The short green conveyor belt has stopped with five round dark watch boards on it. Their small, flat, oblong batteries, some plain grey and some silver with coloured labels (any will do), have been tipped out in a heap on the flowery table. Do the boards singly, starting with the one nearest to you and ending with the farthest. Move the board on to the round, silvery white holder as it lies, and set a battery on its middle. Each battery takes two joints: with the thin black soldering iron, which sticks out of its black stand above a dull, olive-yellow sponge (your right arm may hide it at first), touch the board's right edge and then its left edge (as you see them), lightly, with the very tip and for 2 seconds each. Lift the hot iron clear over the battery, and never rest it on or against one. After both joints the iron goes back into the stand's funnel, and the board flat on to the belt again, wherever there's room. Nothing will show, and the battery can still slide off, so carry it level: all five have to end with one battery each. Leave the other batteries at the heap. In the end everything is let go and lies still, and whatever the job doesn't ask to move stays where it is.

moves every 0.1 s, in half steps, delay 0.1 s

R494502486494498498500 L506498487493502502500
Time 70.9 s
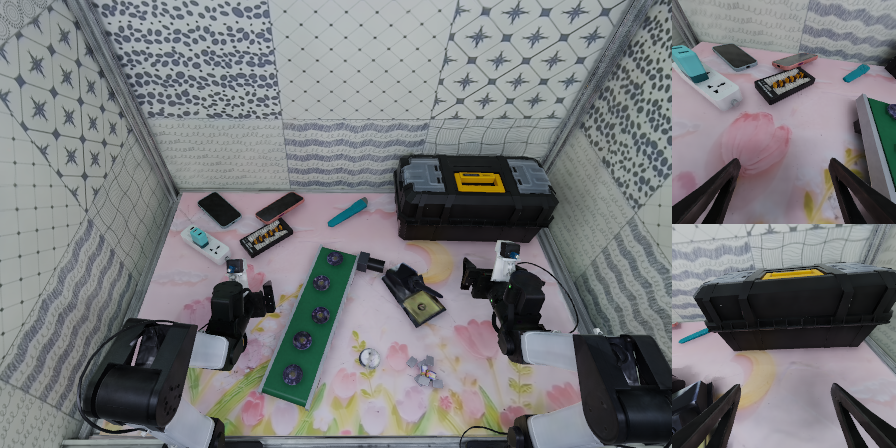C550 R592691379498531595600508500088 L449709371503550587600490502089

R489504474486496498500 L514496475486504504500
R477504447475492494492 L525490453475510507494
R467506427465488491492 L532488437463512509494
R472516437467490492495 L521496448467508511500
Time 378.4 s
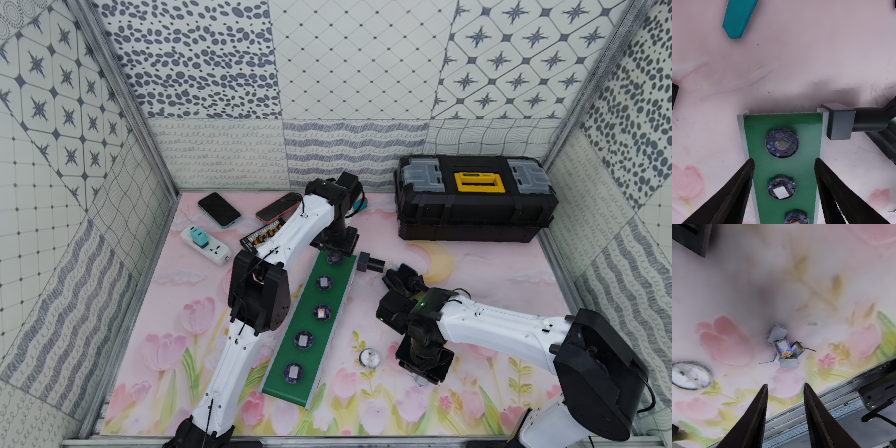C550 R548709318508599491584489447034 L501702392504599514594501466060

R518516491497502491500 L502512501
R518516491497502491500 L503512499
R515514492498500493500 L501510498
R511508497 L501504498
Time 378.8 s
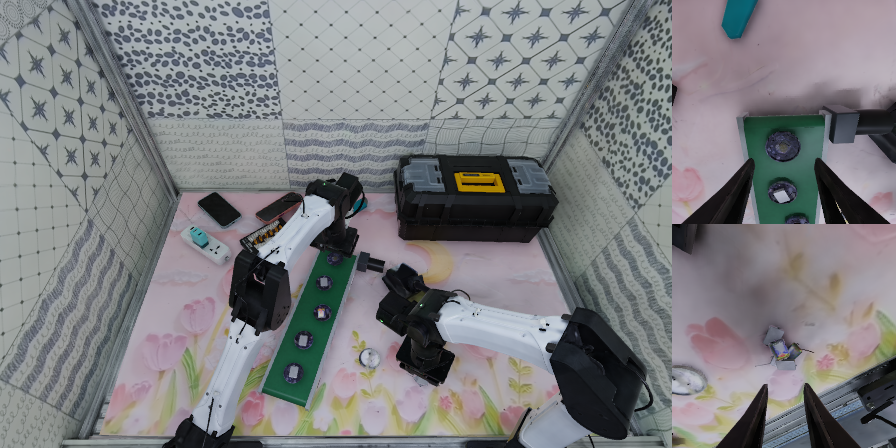C550 R549711317510599490584486447034 L501704393503599514594501466060

R506502502
hold
hold
hold
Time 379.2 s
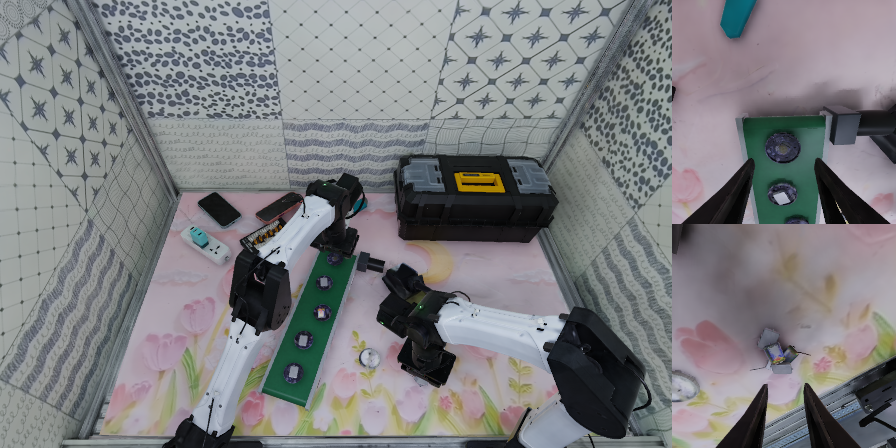C550 R550711317511599490583485447034 L501704393503599514594501466060

hold
R501510503 L500512500
R503520505 L499520502
R503524505 L497524503
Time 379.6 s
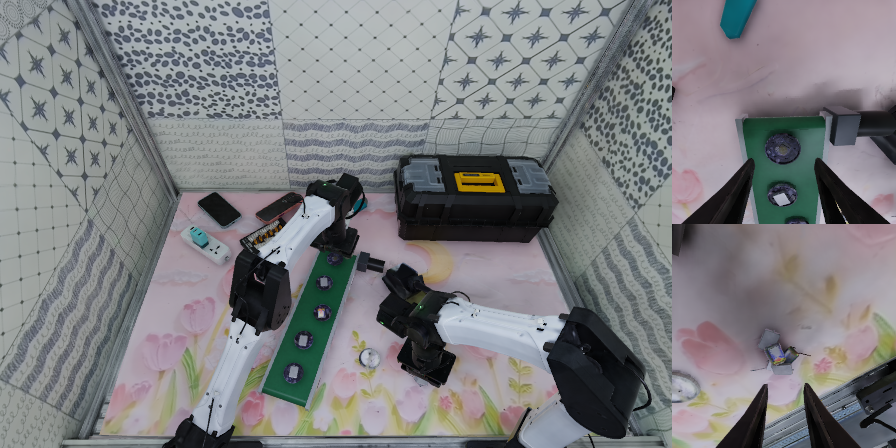C550 R550712317512599490583485447034 L501705393503599514594501466060

R501522504 L497522503
R498518506 L499522504
R498516506 L497520503
R499518502 L499516504
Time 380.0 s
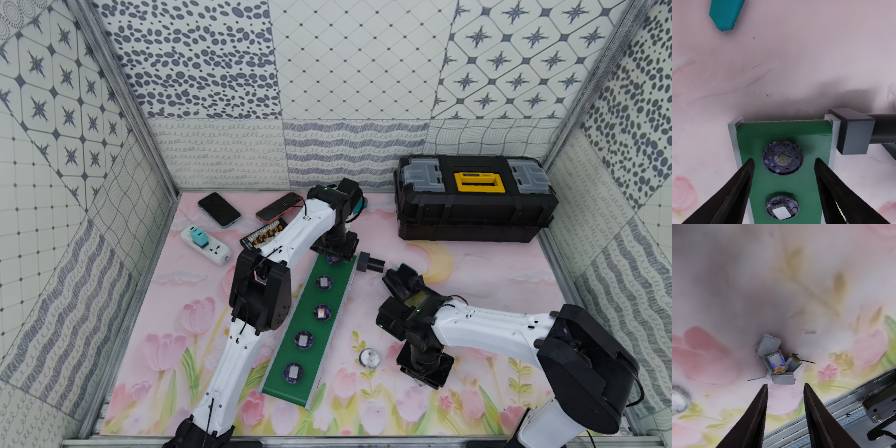C550 R550715317512599490583485447034 L501708393503599513594502466060

R498518499 L499516504
R498516499 L497510501
R497510501 L497506501
R499506502 L497504501
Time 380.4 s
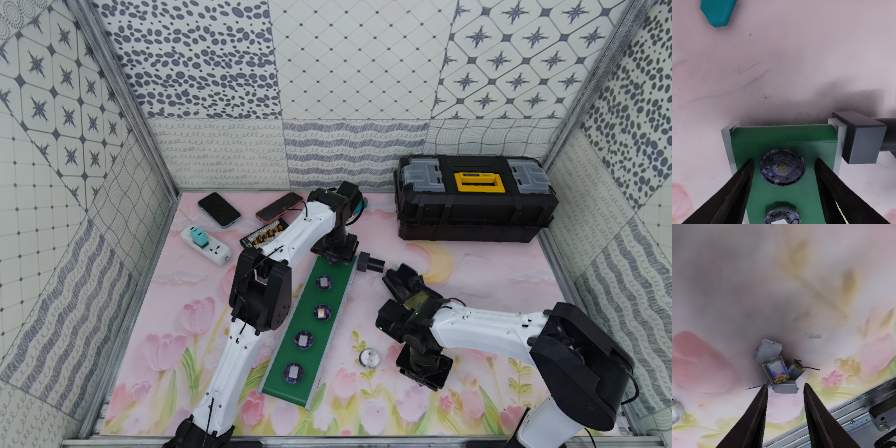C550 R550718317512599490583485447034 L501711393503599513594502466060

L497504501
L497504501
L497504501
L497504501
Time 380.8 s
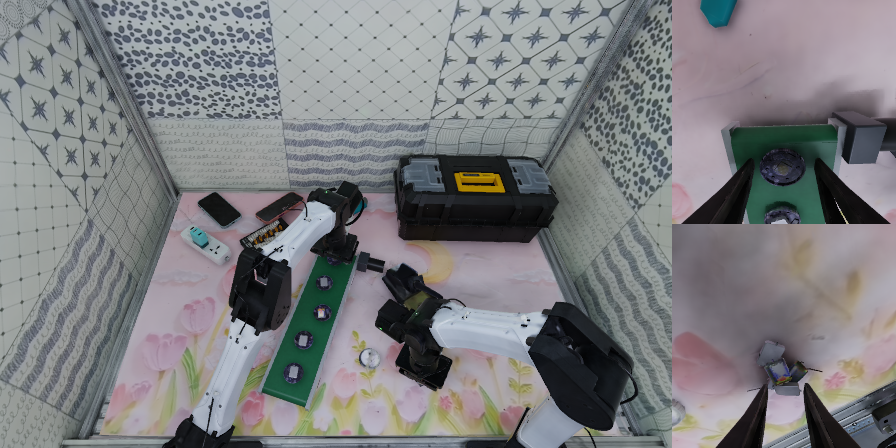C550 R550718317511599491583485447034 L501711393503599513594502466060

L497504501
L497504501
L497500501
R500500500 L497498501
R498500499498500499483 L497498501501500498473
R498498499500500500483 L497498501501500498473
R498498499500500500491 L496498501500500500485
R499498502500500500494 L494498498500500500491
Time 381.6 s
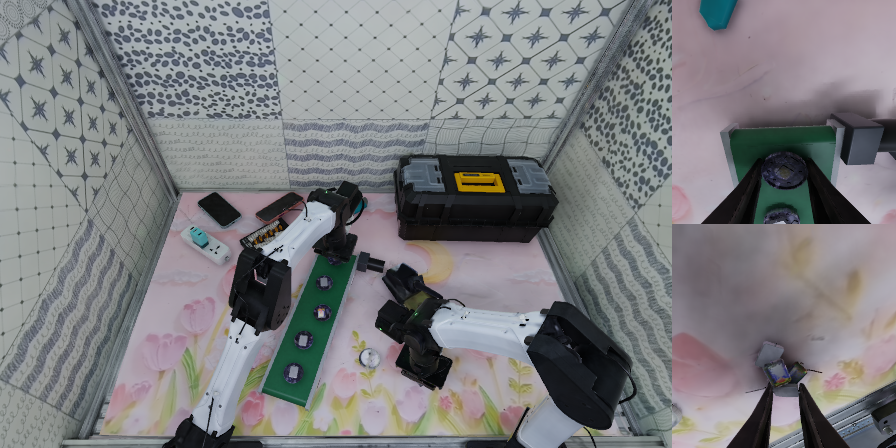C550 R550718317512599490584485447024 L501711393504599514594501466043

R499498502500500500494 L494498498500500500491
R499498502500500500494 L494498498500500500491
R498482499500500500504 L494498498
R498468499 L494498498
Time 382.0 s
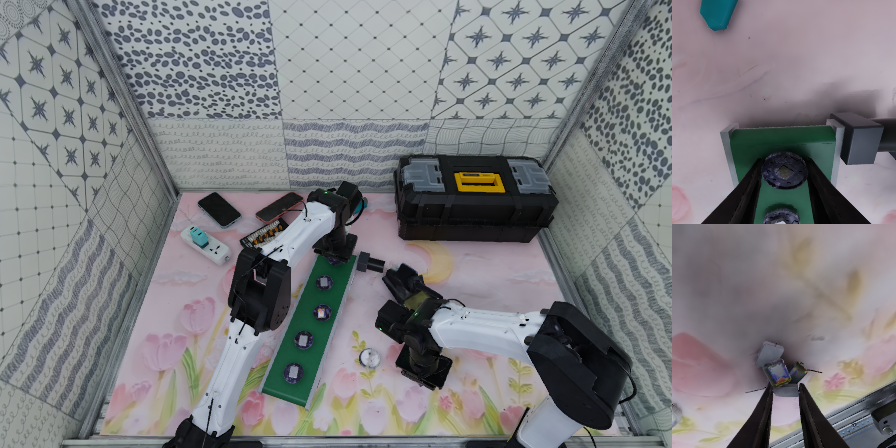C550 R550718317512599490584485447024 L501711393504599514594501465043

R500454500 L494498498
R503444503 L496498499
R508452500501488504500 L496484499
R513462500501476504500 L498470499
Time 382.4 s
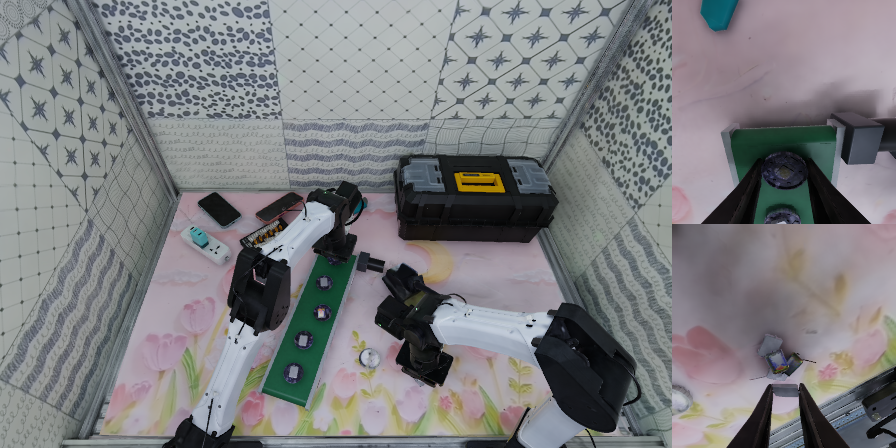C550 R550714318512599490584484448024 L501711394504599514594501465043

R521476498501462504500 L502452501
R527482500500454506500 L508440500
R531488501500448506500 L515454480
R533490502500446506500 L518478455
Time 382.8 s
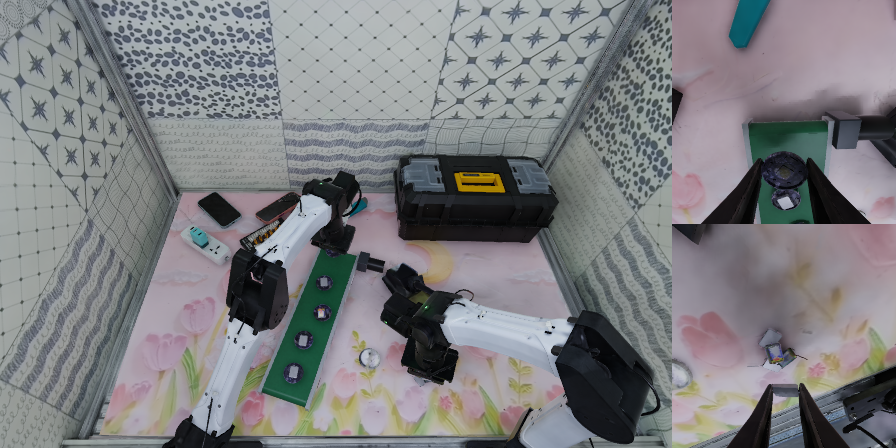C550 R552711317511599491592487463024 L500703395505598517594500466043

R527492502500448506500 L523498426492502504490
R524492503502452507500 L538480420
R520492504504456508500 L552462422511500493490
R517494505504460508500 L559458433518498491490
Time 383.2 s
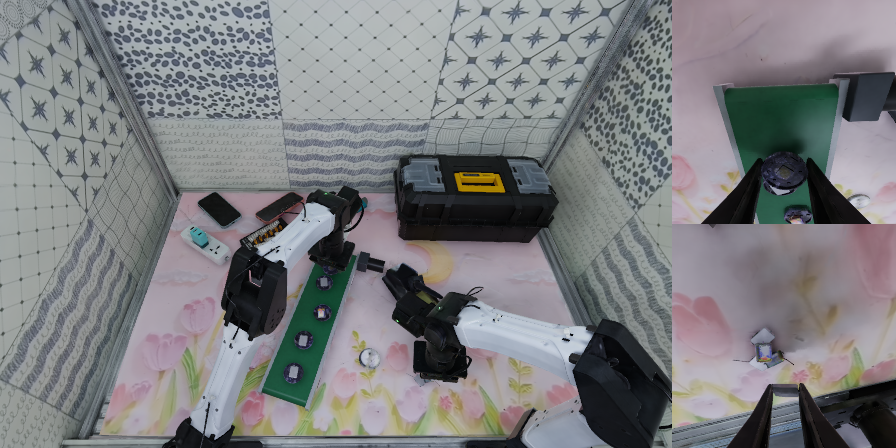C550 R557710317510599492598489486024 L499707382499600506593503464043

R515494507504460508500 L555466438518496491490
R514494509504462508500 L551476437515494492490
R510494507504472508500 L540480460513494492490
R510494507504472508500 L541480456511494491490
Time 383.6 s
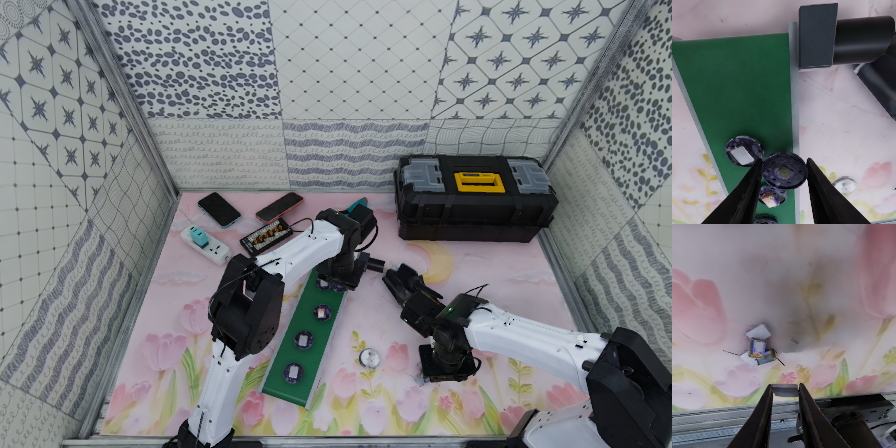C550 R560710317509599493600491504024 L505706369501600509593503463043

R510494507506470508500 L543480451511494491490
R513496506506466508500 L544480434511494493490
R508496507506472508500 L541476450511494493490
R508496509504472508500 L545476449511494493490
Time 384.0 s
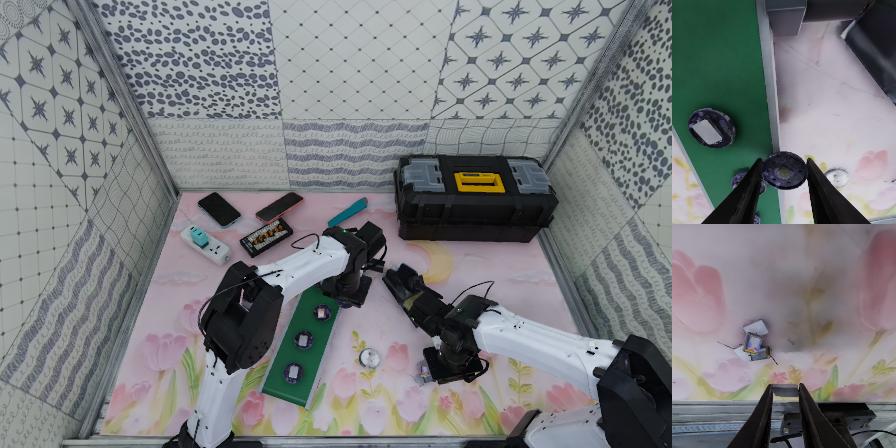C550 R562709317508599494598493517024 L508707358501600509593503463043

R508496509504470508500 L542480446511494493490
R510494507503466509500 L539486430508494494490
R506494506503474509500 L533482448508494494490
R506494506503472509500 L538480447509494492490
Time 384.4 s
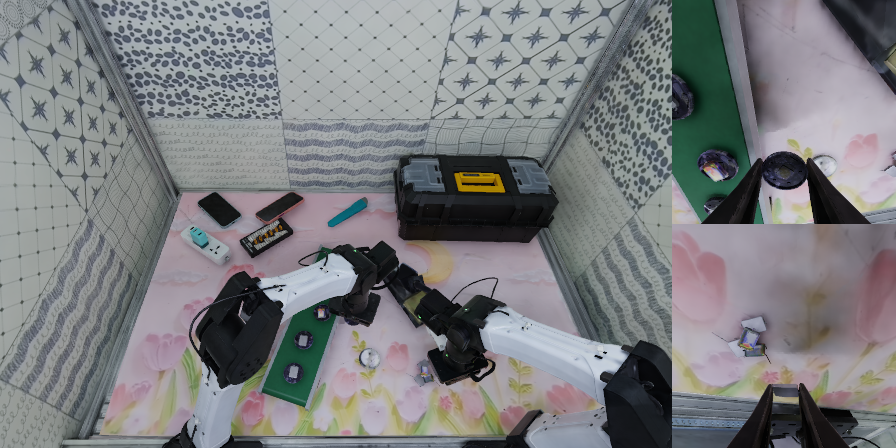C550 R564709318507600495595495531024 L512708348501599510593503463043

R505496504503470509500 L539482443509494492490
R508496502503468509500 L538486434508494494490
R504496501503472509500 L536484444508494494490
R503496503503472511500 L533484454508494494490
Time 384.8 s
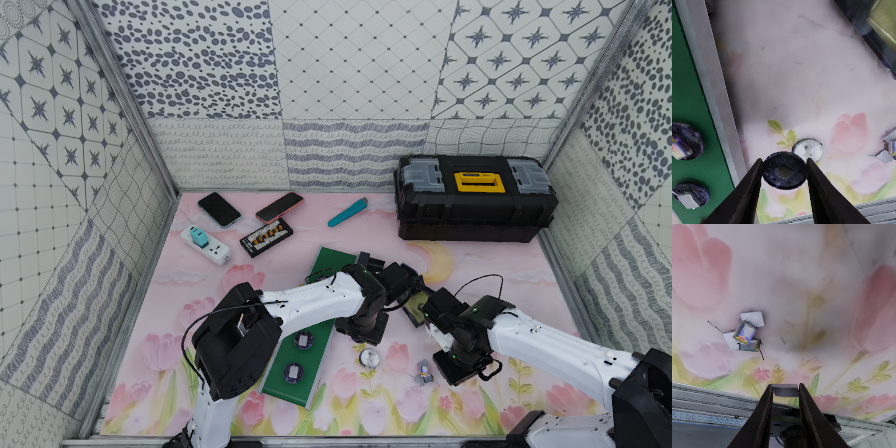C550 R566709319506600495590496543024 L516708338501599511593503463043

R503496503503472511500 L528482465506492494490
R503496503503474511500 L523482467506492494490
R499496502503476511500 L522482471506494494490
R497498501501480511500 L521482473506496494490
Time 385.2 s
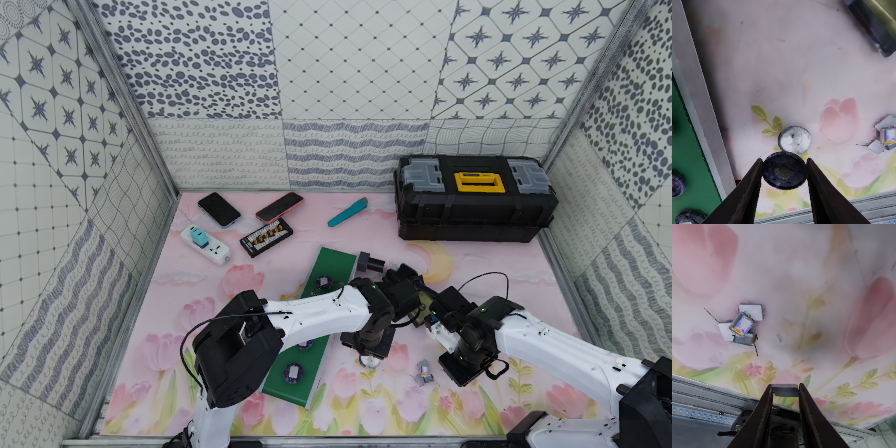C550 R568708319505600496584497554024 L518709332501599512593503464043

R496498501501482509500 L519486485506496494490
R496498501501484509500 L517492493506496494490
R496498501503486509500 L515496498506496495490
R496496501503488509500 L515496498506498495490
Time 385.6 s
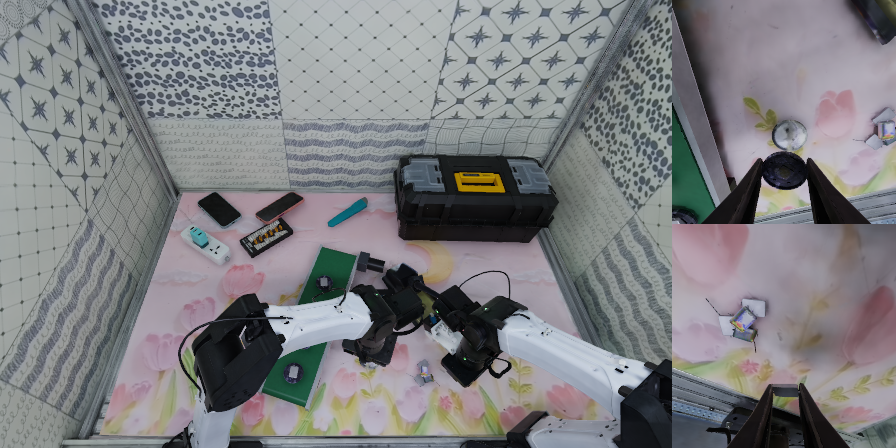C550 R569708319505600496579498561024 L519710329502599512594503465043

R494496500503492509500 L515498498506498495490
R491496501501496509500 L513502498506498495490
R491498501501498509500 L513500498505498497490
R491498501501500509500 L515494498505498497490
